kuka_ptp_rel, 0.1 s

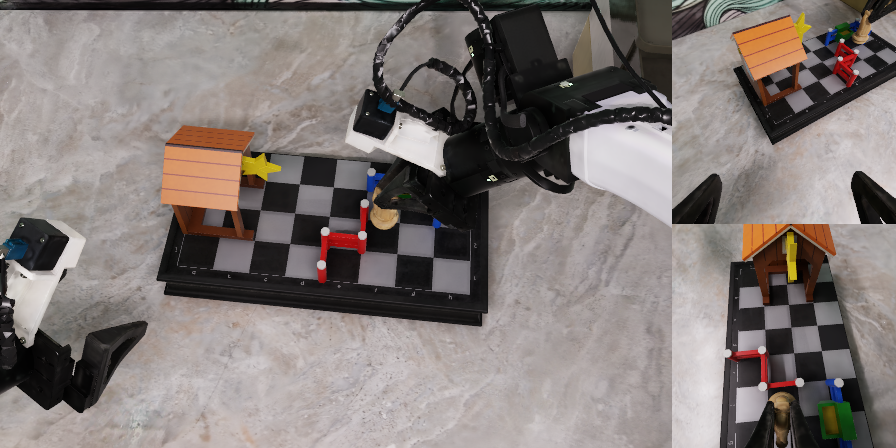R joints 21 105 75 -33 -37 -49, 355 -53 132, 11 69 -72, 99 -17 0, 11. L joints -7 35 22 -25 22 17, 227 213 147, 68 -47 -56, -57 -82 -1, 92. Camera -24 -11 731, 50 1 -87, 1 -100 -1

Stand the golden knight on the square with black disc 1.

R: PTP_REL {A1 1.80, A2 0.25, A3 0.57, A4 0.61, A5 0.84, A6 1.81}
R: GRIP(0.0)
L: GRIP(92.4)
